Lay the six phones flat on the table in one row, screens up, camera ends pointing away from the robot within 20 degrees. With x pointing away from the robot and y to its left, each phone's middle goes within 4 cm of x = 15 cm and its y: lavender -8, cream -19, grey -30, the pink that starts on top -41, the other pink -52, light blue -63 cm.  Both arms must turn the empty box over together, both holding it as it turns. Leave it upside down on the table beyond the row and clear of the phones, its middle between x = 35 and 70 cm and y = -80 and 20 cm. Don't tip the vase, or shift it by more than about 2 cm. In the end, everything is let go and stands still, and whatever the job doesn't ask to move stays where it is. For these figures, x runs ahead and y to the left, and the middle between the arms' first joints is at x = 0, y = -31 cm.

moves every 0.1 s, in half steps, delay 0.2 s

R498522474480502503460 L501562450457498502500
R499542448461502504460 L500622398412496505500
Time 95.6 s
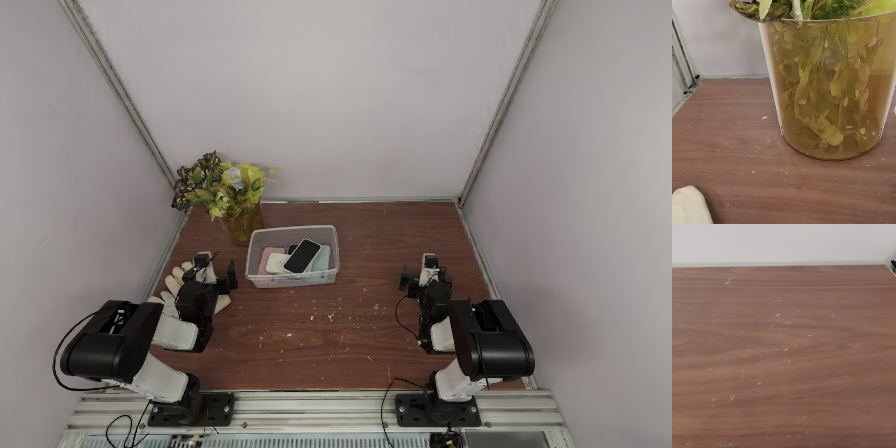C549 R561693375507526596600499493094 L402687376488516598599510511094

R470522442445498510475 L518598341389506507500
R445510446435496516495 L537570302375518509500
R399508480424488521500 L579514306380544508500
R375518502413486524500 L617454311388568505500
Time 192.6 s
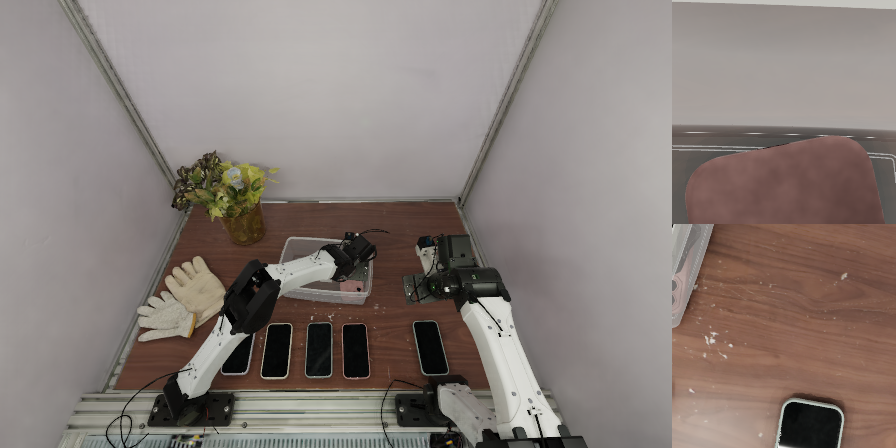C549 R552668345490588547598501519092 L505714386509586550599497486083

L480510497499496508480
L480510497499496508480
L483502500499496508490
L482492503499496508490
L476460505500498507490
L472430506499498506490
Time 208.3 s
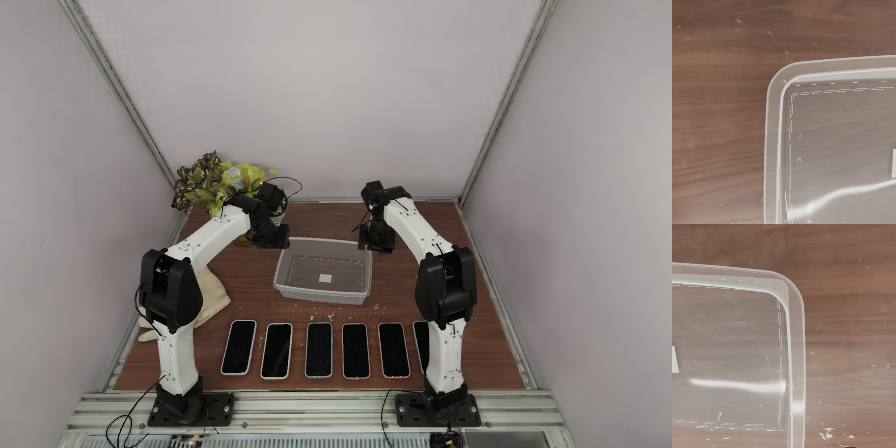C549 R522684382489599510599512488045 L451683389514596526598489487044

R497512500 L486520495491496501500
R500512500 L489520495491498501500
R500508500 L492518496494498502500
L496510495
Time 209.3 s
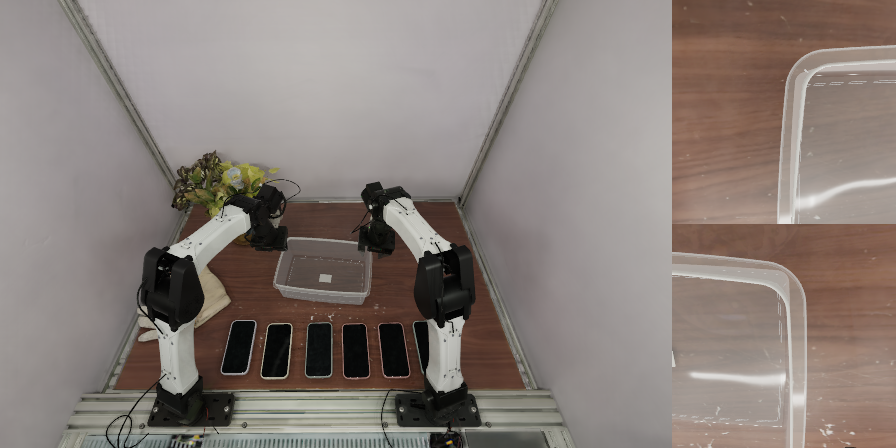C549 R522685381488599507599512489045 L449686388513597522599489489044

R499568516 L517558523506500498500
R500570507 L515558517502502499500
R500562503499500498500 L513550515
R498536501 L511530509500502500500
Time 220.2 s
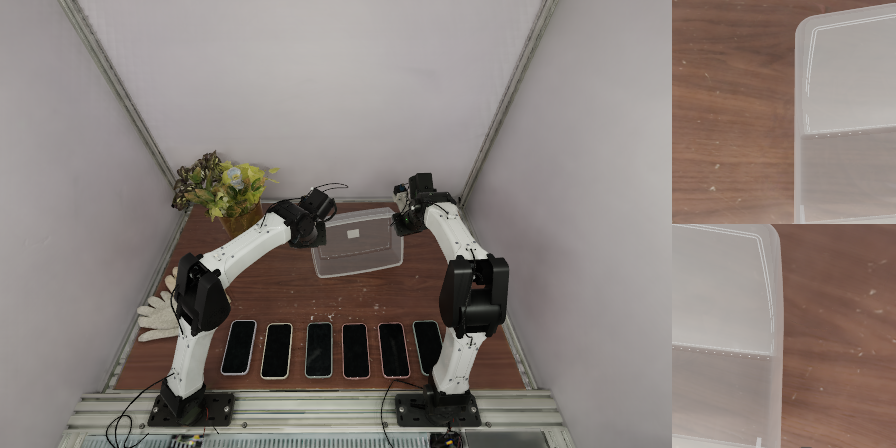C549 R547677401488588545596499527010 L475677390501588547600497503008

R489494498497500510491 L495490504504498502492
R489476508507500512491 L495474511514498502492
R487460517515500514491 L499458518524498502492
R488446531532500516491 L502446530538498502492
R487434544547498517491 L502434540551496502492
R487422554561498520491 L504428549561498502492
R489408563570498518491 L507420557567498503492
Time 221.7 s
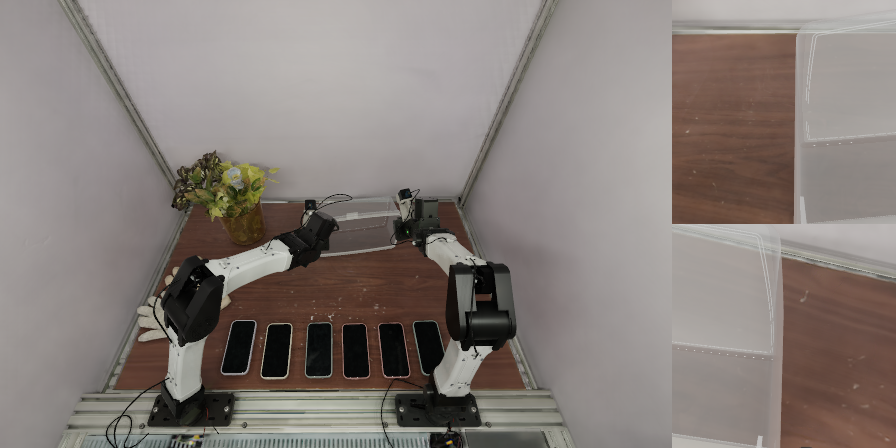C549 R548680412482559579597496525010 L476679401495555584600505503008

R483408552591488516491 L498426541576494499492
R489426543587490514491 L498446538572496497492
R492440533581492513491 L498464531569498496492
R492444523580492511491 L496468525566498496492
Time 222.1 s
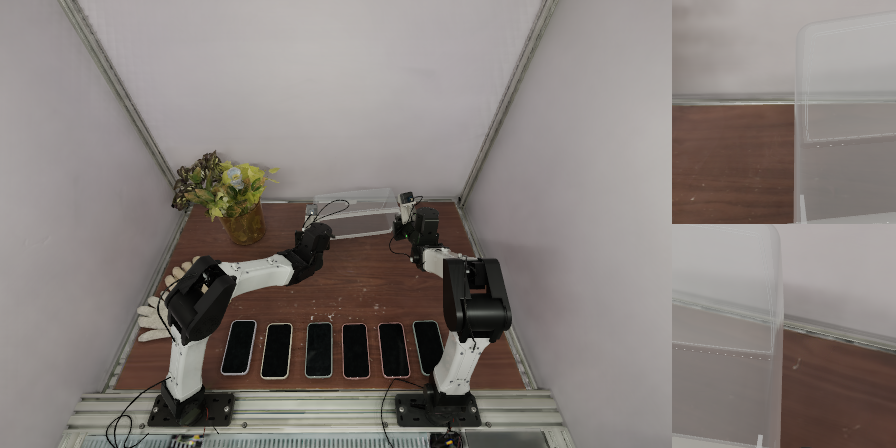C549 R547680419479534592597494524010 L476677407492528596599509505008

R492452516571492510491 L499476518559500496492
R493464510564494510491 L499486513552500499492
R492478503546494509491 L499498508534502500492
R492494499529494506491 L498508507520504500492
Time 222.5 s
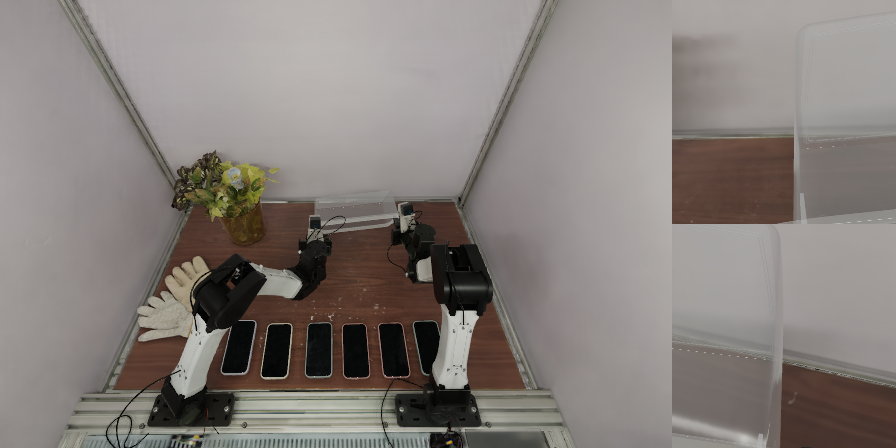C549 R547686423477512597597493524010 L476684410491506599599511509008

R493486498520496503491 L499502506510504500492
R493482498514496502491 L498498507506504498492
R493482498511496502491 L498496507
R495480496510496503491 L498496507
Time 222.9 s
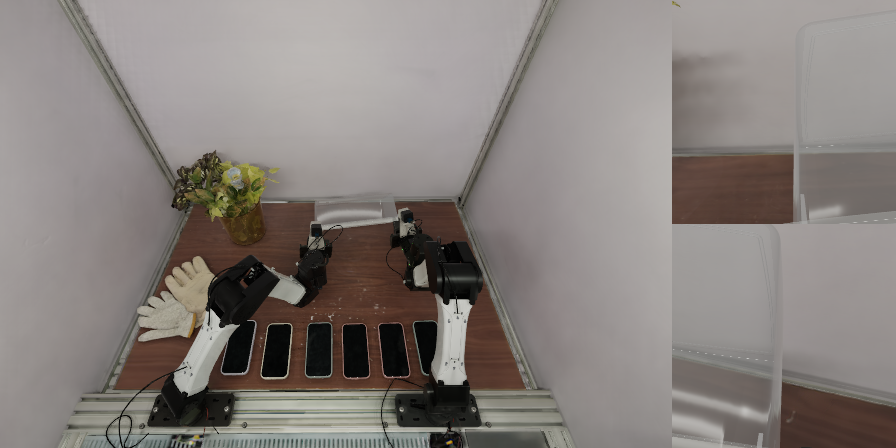C549 R547688424477501597597492523009 L476687410491496599599511510008

R493480498510496503491 L498496507
R495482496510496503491 L498496507
R495482496510496503491 L498496507
R496482498510496503491 L499496506
R493480498508496501491 L499496506
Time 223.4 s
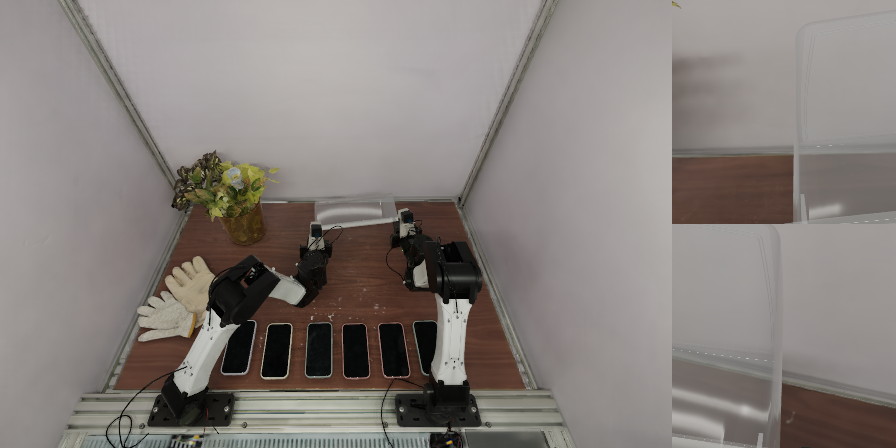C549 R547689424477500597597492523009 L476687410491495599599511510008

R493480498508496501491 L498496504
R493480498507494502491 L498496504
R494480499507496502491 L498496504
R493480498507496502491 L498496501
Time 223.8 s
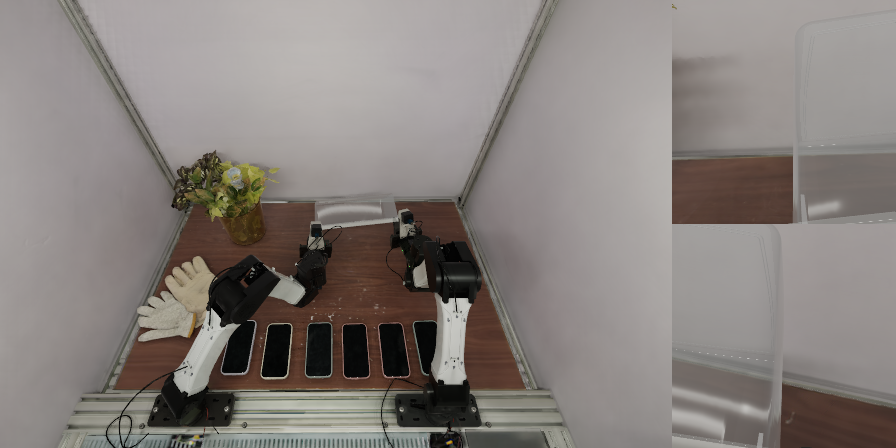C549 R547689424477500597597492523009 L476687411492495600599512509008

R492480499506494501491 L498496501
R493480498506496501491 L498496501
R493480498506496501491 L498496501
R492482499506496501491 L500496500
R494482499506496501491 L497496500
R494482499506496501491 L497496500
R496482498506496501491 L497496500
R493484498506496501491 L497496500
R493484498506496501491 L497496500
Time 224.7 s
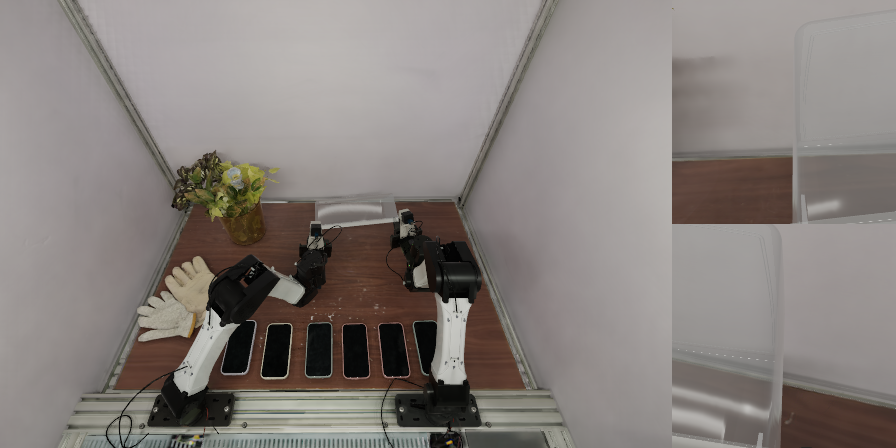C549 R548689424477499597597492523010 L476687411493495600599512507008

R494486499504496502491 L497498500
R497488500 L497498500
R497488500 L494498499
R494490499 L494498499
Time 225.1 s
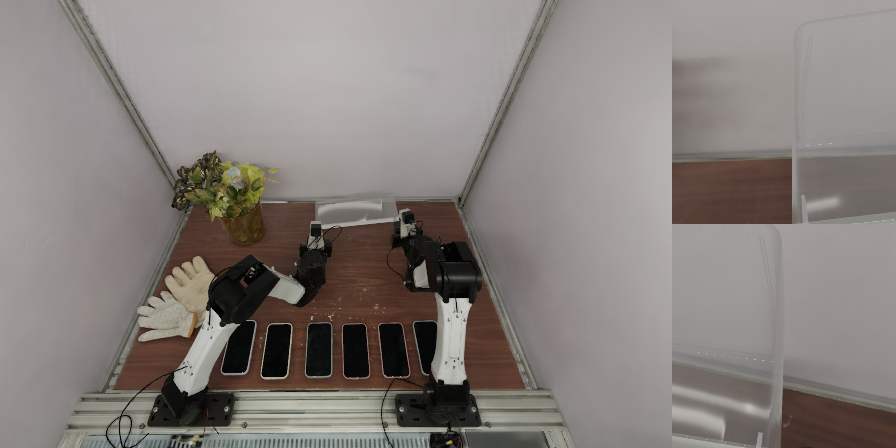C549 R548688424477498597597491523010 L477686411494494600599511507008

R494490499 L494498499
R497490500 L496498501
R497490500 L496498501
R497490500 L497498500
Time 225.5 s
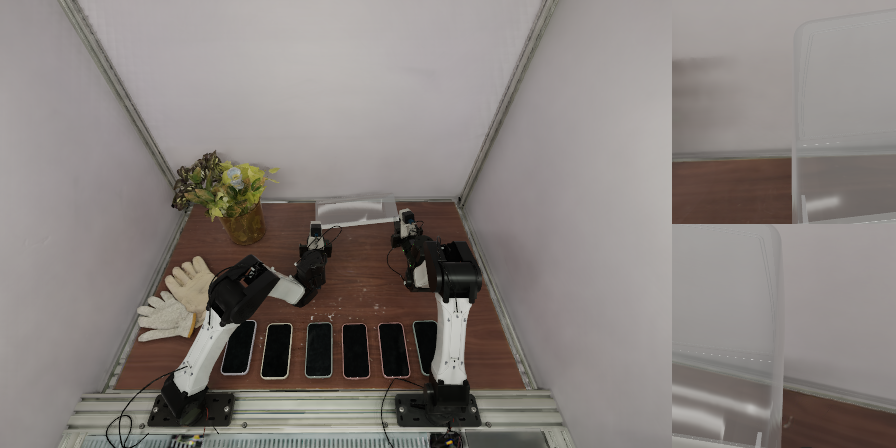C549 R548688424477498597597491523010 L477687411494494600599511507008

R497492500 L496498501
R497492500 L496498501
R497492500 L497498500
R497492500 L496498501
R497492500 L497498500
R497494500 L497498500
R497494500 L497498500
R497496500
R497496500
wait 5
R497504500 L498504501
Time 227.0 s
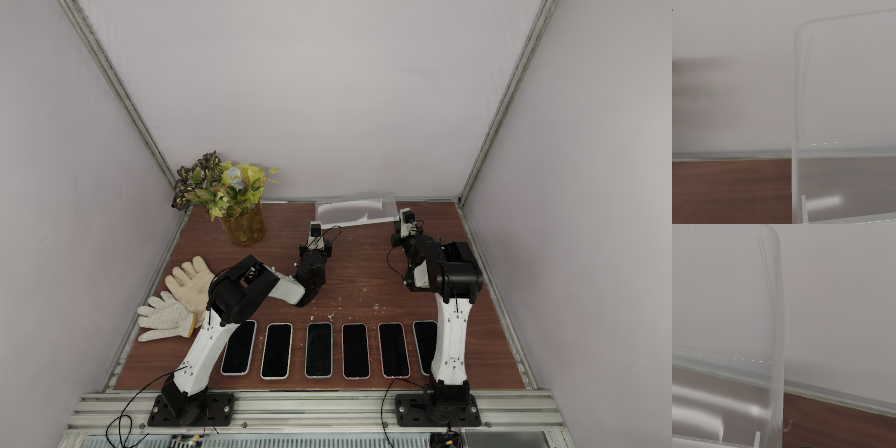C549 R548687424476497597597491523010 L477686411494494600599510507008

R497506500503500500491 L498508501
R497514500 L498514501
R497520500 L498520501
R497524500500500500490 L498522501
R498524501 L498522501
R498526501499500498516 L498524501498498504518
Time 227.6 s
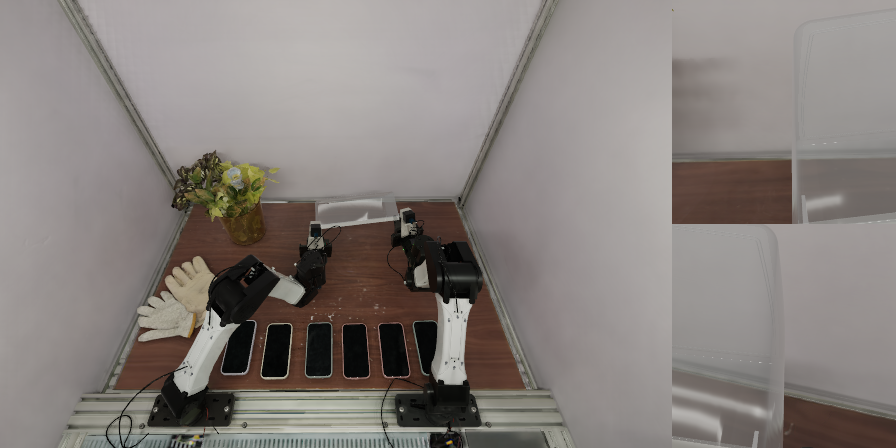C549 R548686424476496597597492523010 L477686411494494600599509507008

R498526501499500498516 L498524501498498504518
R501534502495502494513 L501522502498500504515
R532574514483524483500 L512504496
R549600523475536479500 L519484491506504498500
